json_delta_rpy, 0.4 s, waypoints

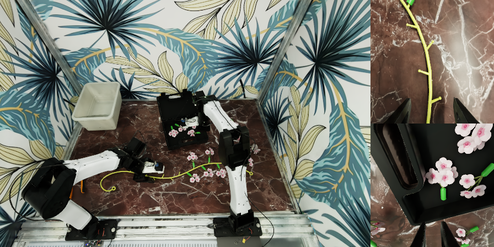R 451 -181 84, 11 0 -99, 99 -1 11, 20. L 219 66 37, -7 -53 -84, -99 12 0, 55. Camera -99 -74 880, 60 -2 -80, -2 -100 1

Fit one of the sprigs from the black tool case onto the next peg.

{"right": {"position": {"x": 24.3, "y": -4.5, "z": -12.6}, "rotation": {"roll": 1.4, "pitch": -1.3, "yaw": 4.6}}, "left": {"position": {"x": -1.3, "y": -1.8, "z": 0.1}, "rotation": {"roll": -0.9, "pitch": 0.7, "yaw": -0.4}}}
